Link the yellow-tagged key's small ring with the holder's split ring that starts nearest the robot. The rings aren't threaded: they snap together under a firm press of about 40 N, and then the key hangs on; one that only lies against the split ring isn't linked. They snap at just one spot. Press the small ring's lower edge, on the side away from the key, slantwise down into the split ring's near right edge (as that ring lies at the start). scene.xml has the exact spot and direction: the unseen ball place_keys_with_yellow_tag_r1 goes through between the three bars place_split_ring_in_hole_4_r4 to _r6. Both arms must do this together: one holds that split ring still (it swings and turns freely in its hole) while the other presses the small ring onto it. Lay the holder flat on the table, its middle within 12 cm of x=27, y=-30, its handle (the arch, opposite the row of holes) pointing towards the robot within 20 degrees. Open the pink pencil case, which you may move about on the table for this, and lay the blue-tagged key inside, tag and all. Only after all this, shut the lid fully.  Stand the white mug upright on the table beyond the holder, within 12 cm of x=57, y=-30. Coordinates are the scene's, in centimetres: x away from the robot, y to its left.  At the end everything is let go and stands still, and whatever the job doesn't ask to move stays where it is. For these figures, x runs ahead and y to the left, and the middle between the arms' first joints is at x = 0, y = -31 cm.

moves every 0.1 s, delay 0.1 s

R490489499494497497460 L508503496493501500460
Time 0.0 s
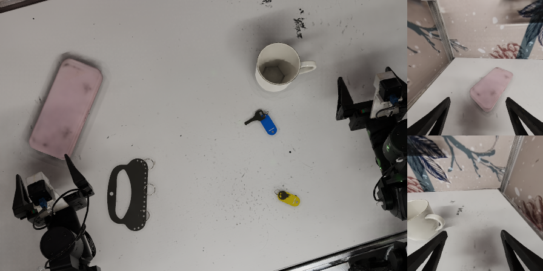C581 R577772323480525595598499520093 L422772277459522589591503541093

R481478498488494495460 L515506491485501500460
R482475498489494495472 L514503491486501500460
R479481496484493493492 L517505490482501500480
R478502490474492489500 L517514488476500500489
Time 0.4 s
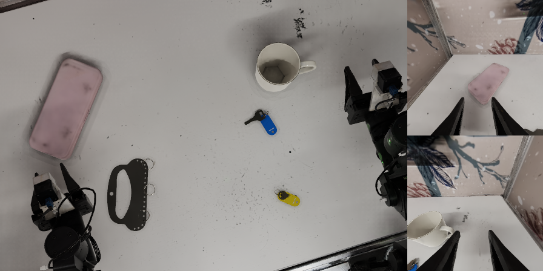C581 R571758324476526593597499526047 L427772275461531586592507539035

R482513489476493490500 L514513490480500500500
R478505489478493490500 L513511488480500501500
R473507488478492490500 L513515485477499501500
R474505490481493491500 L513510488480500500500
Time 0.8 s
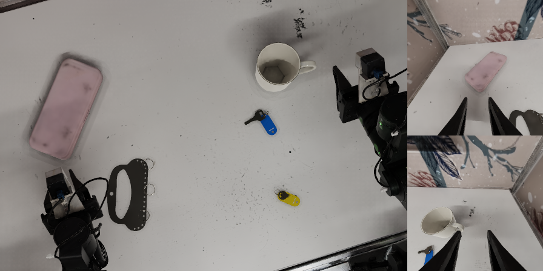C581 R564758323471544585594497533047 L432775272463546580593513535035

R470508493482494491500 L512505488482500500500
R470517493481495490500 L511506486482499500500
R468519494481496490500 L513506485482499500500
R464515494482495492500 L514504486482499500500
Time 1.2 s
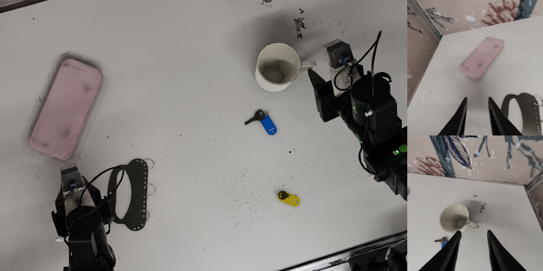C581 R551757323467559574590496543047 L437777270465561571594519529035

R465512495483496492500 L513503485482498500500
R466511496483496492500 L513503485482498500500
R465512495483496492500 L513506483481498501500
R465513493482496491500 L513509481479498501500
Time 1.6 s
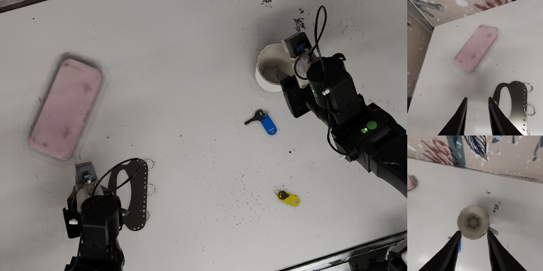C581 R535759323466572560585497552047 L443778267467573560594523523035

R466513492483496491500 L512509481479498501500
R480512492487498493500 L514508480477498501500
R496511491490500495500 L517508478475499501500
R506510491493501496500 L519509475473499502500
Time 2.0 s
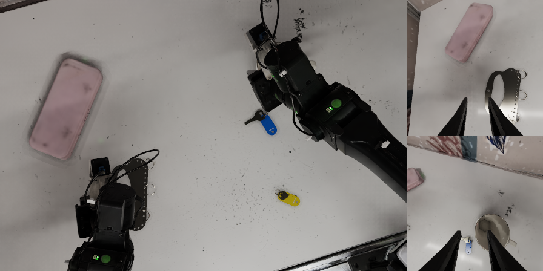C581 R525761322467580551583498556047 L449780265469584545595527516035

R505507494495501497500 L520509472471499502500
R503504496496501498500 L511507475478498502500
R502503497497501499500 L510506475479498501500
R501503498 L509505475480498501500
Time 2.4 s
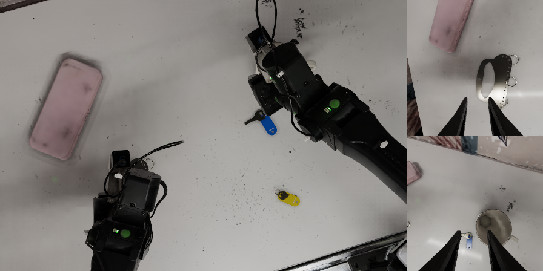C581 R526762321469581549583498556047 L455782261468590529595530510034

R501503499 L513505478480500501500
R501502500 L509503482484500500500
R500501500 L506502481486499501500
L505501482487499501500
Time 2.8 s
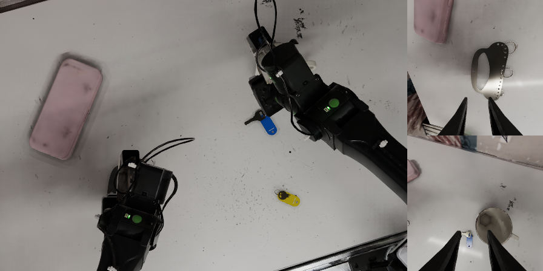C581 R526763321470583548583499555047 L459784259469594516595531505034

L507501483487499501500
L507501484487499501500
L506501484487499501500
L506501484487499501500
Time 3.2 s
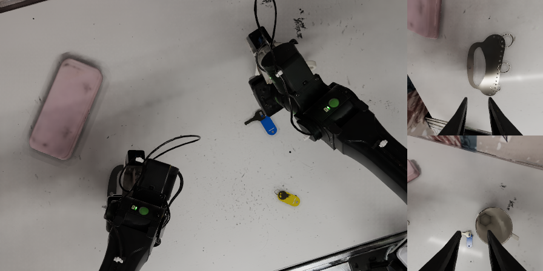C581 R526763321470583548583499555047 L461785257469595509595531502034

L504500484488499501500
L501499485491499502500
L499498486493499502500
L499497488494499502500
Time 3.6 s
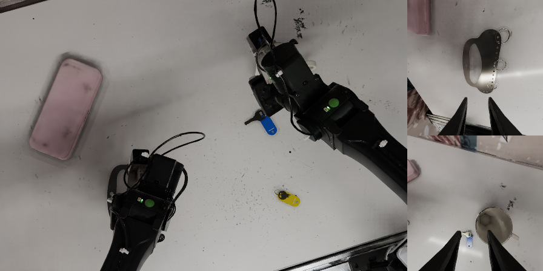C581 R526763321470583548583499555047 L463786256470595503595530500034

L499497489494499502500
L498497489495499502500
L498498490495499502500
L498500492496500501500
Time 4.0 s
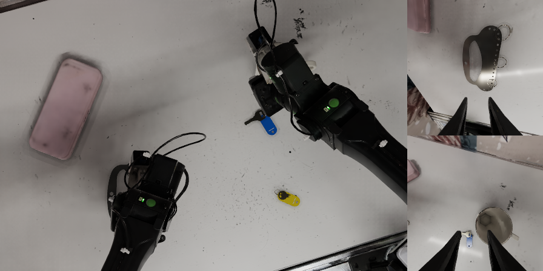C581 R526763321470583548583499555047 L463785255469595501595531500034

L499500495
hold
hold
hold
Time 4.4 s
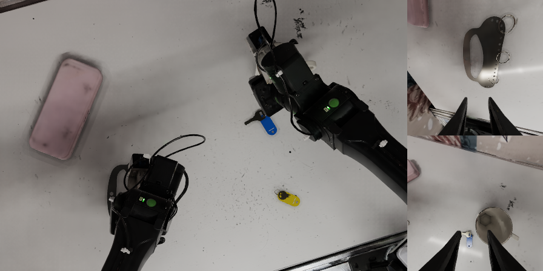C581 R526763321470583548583499555047 L463785253469595498595531499034

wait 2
R499509503 L501509502
R499516505 L501517503
R499523506 L501522504
R501523503 L500519501
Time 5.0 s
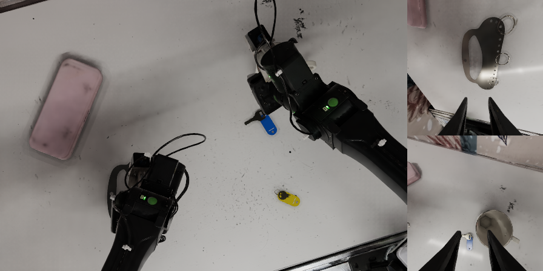C581 R525763322469581549583499555047 L463787254469595498595531499034

R503524501498499498500 L500516500
R502521500 L500513500
R503521500 L500513499501501500500
R503522499498499498500 L499513497
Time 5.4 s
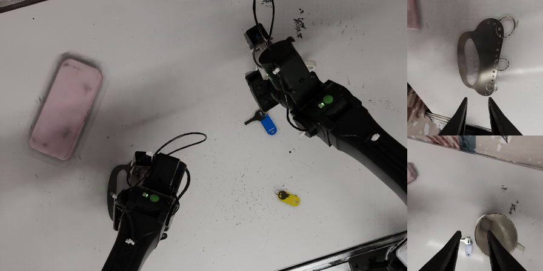C581 R525767324468581550584499555047 L463791255469595499595531499034

R503522498497499498500 L499512497
R503521498498499498500 L499512498
R503521498498499498500 L499512498
R504519497498499498500 L498511497
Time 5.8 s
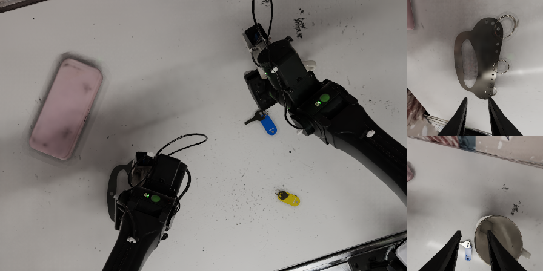C581 R524770325468581549584500554047 L464793255469595499595531499034

R504516496498499498460 L498508496
R504513496498499498460 L498506496
R505512495498498498474 L498505496
R504512495498498498500 L498505496
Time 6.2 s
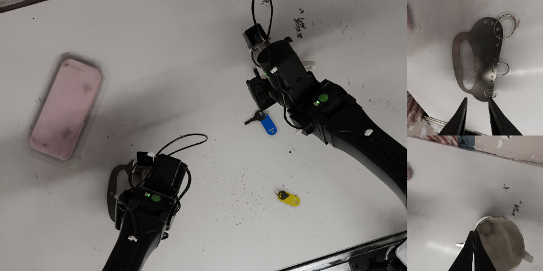C581 R525771326468581550584500554004 L464794255469595499595531499034

R504512494498498498500 L498505496
R504513493497498497500 L498504496
R506513492496499496500 L498503498
R507512492495500496500
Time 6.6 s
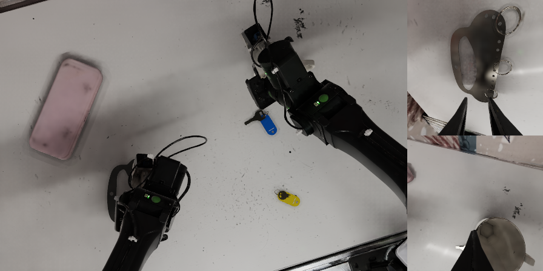C581 R524771326466579551583500555000 L463795254469595499595531499034

R507512492495500496500
R507512492495500496500
R507512492495500496500
R507512492496500496500
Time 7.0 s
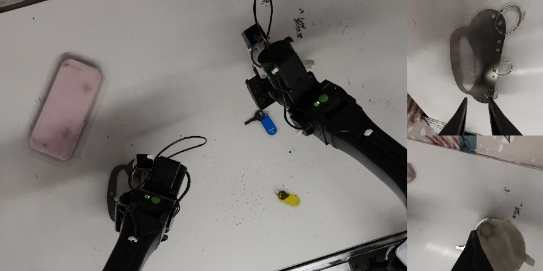C581 R524771326466579551583500556000 L463795254469595499595531499034

R507512492495500496500
R507512492495500496500
R507512492495500496500
R507512492495500496500
R505505494495500496500
R503498496495500496500
R503497496495500496540
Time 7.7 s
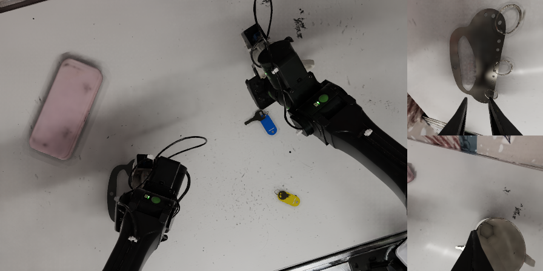C581 R524771326467580550583500556000 L463795254469595499595531499034

R502498497496500497540
R500498500498501498532
R496490506502501501507
R494484509504501503500
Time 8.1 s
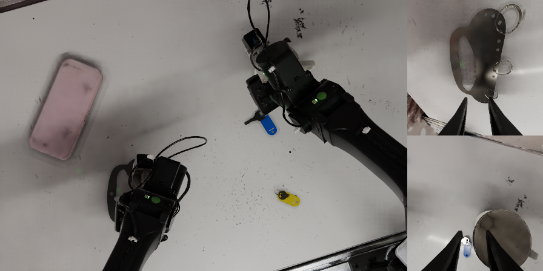C581 R526775322471586543583499556045 L463795254469595499595531499034

R492482510505501504500
R492482510505501504500
R494486509505501503500
R496491506503501502500 L500503499
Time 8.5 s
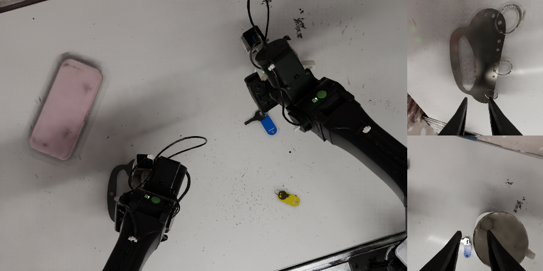C581 R525772324470584545583500556046 L463795254469595499595531499034

R497494503502501502500 L499508498500500501500
R498500502 L499510498
R499504500 L500509500
R501508499 L501508502
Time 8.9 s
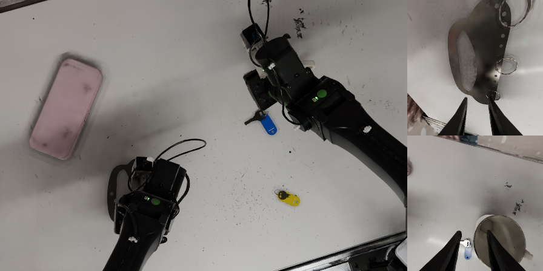C581 R524771325469583546583500556046 L462797253468595498595532498034

R502510497 L502506502
R504513495 L502504502
R504514495 L501503501
R504516495 L501503502
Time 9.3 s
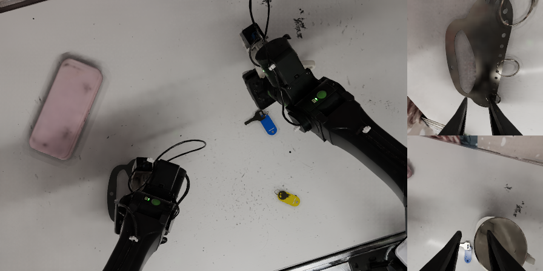C581 R524772325468582547583500556046 L462798253468595499595532498034

R505516494 L501503501
R504513495 L501503501
R504511496 L501502501
R504509496
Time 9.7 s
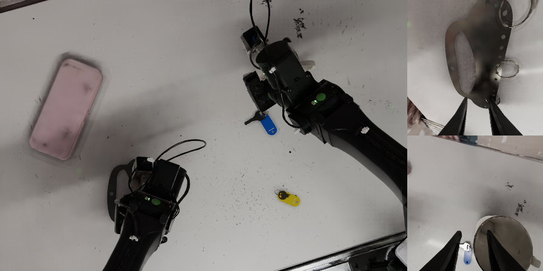C581 R524774325468582548583500556046 L462798253468595499595532498034

R504509496
R504510495
R504509495
R504508496
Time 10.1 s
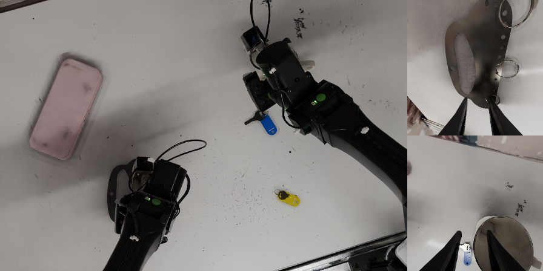C581 R525775325468582547583500556046 L462798253468595499595532498034

R503504498
hold
hold
hold
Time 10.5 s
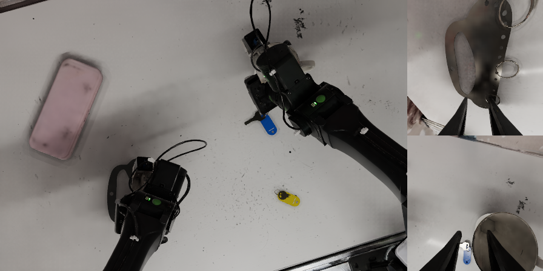C581 R525777324469583547583500555046 L462798253468595499595532498034

hold
R500500500501499500460
R500500500501499500460
R500499500500499500475
R500501498499499499492
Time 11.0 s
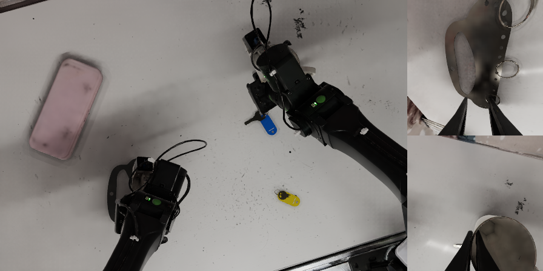C581 R525776325469582548584499555009 L462798253468595499595532498034

R499501498499499499492
R499501498499499499492
R500501498
hold
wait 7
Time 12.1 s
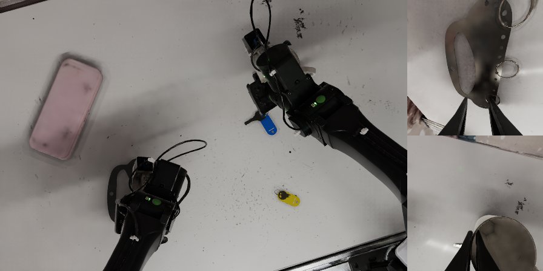C581 R525776324469582548583499555009 L462798253468595499595532498034

hold
hold
hold
R498485501 L505501499
R495470502 L509501497
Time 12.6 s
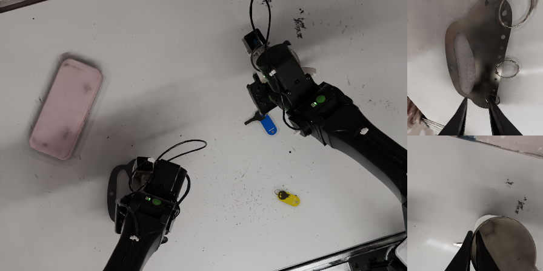C581 R525776324470583547583499555009 L462798253467595499595533498034

R493459504 L513501497
R476459512504498504492 L517502496
R463466518506497505493 L521502495499499497500
R456477520505496505493 L522502495498499496500
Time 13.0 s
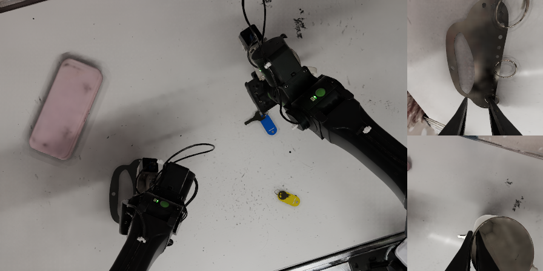C581 R523769323472586543582499557009 L464798253464593501593536497034

R453485520505495504493 L527502494498499496500
R453485520505495505493 L530503493498498495500
R453482522506496505493 L533503492498498495500
R451479523507496506493 L534503492498498495500
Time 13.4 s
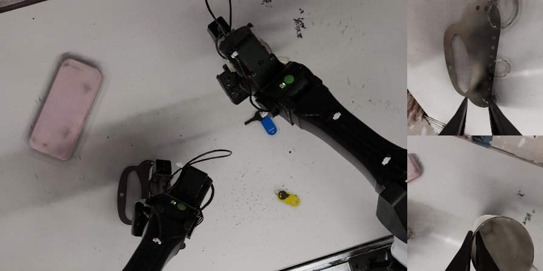C581 R510770326470587539579499562009 L471798252463593502593537495034

R450478523507495506493 L534503492498497495500
R452480522507495506493 L534501494498497495500
R453483521506495505493 L535501494498497494500
R456486520506494505493 L533502494498496494500
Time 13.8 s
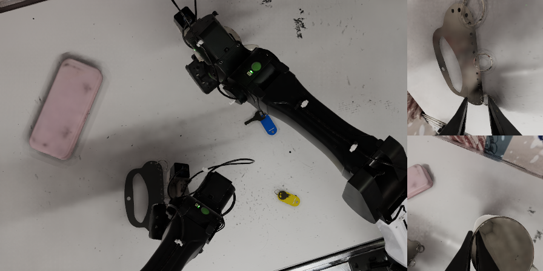C581 R493770332466586538575500566009 L479798251462592503592538493033

R462487517505495505493 L529502494498496494500
R475494512505496504493 L527502494498496494500
R486498509505498504493 L526502495498496493500
R491500508505499504493 L524502495498497493500
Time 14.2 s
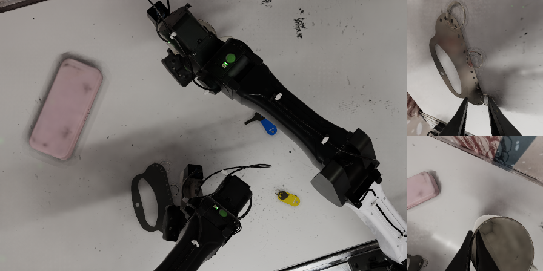C581 R485773334465586536572500570009 L485798251462592503592538493033

R491498510506500505493 L522503495498497493500
R489494513508500506493 L518503496498497494500
R488493514508500507493 L515502497497497494500
R490496512507500506493 L514503497497497494500
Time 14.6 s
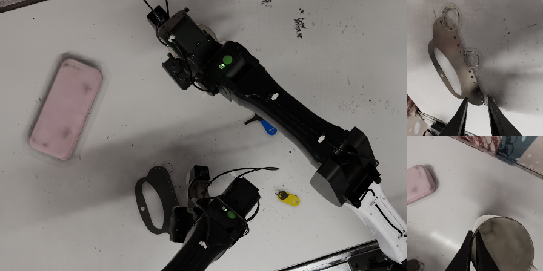C581 R485776333466587536572500570009 L487798250462592503592538494033

R492497510506500506493 L513503497498498494500
R494499509505500505493 L513502497498498494500
R495502508504500504493 L513503497498498494500
R495503507503500504493 L513503497498498494500
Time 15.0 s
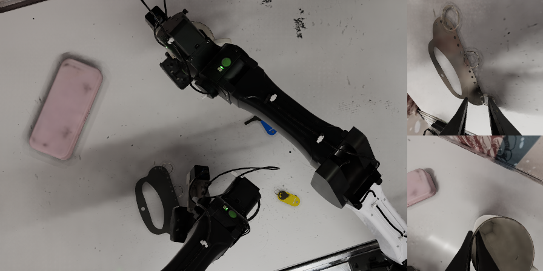C581 R484776334464585539572498570009 L487798250462592503592538494033

R496503507503500504493 L513503497498498494500
R495502506503500504493 L513503497498498493500
R495502506502500504493 L513503497498498494500
R495502506502500504493 L513503497498498494500
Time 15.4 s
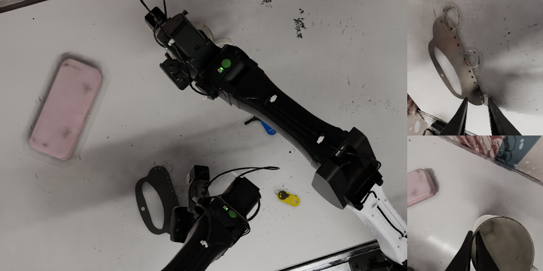C581 R484776334464585539571498570009 L487798250462592503592538495033

R495502507502500504493 L513503497498498494500
R495502505502500504493 L512503498498498494500
R494502505502500504493 L511502498498499494500
R494502505502500504493 L511502498498499494500
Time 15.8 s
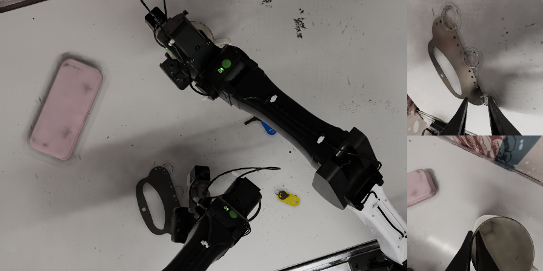C581 R484776334464584539571498570009 L488798250462593502592538495033

R494502505502500503493 L511502498498499494500
R494502505502500503493 L510503498498499494500
R498501503501500502539 L506501498499499496500
R501501500499500500539 L500499498499500499500
R501500500499500500527 L497495498
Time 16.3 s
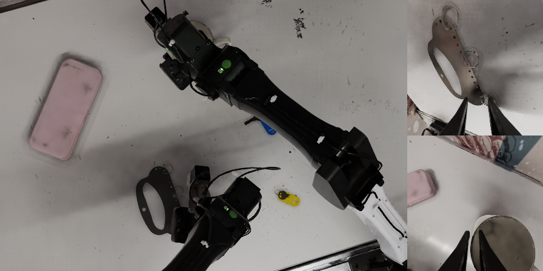C581 R484777334463584539571498570032 L488798250462593502592538495033

R501497501 L495491499500500501500
R503482499 L496484498
R505467497 L496477498
R506452496 L496470498
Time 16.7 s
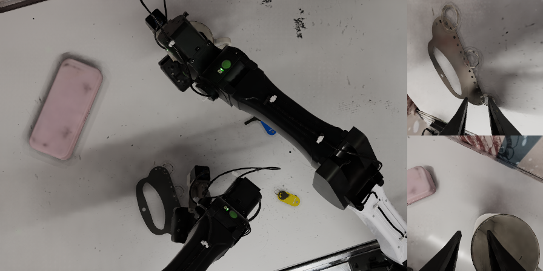C581 R485777333465586537571498570046 L488798249462592502592538495033

R504453498 L497470499
R513461487502500503476 L498473500
R524475474501500503476 L497479499
R528476469501499504487 L497482499
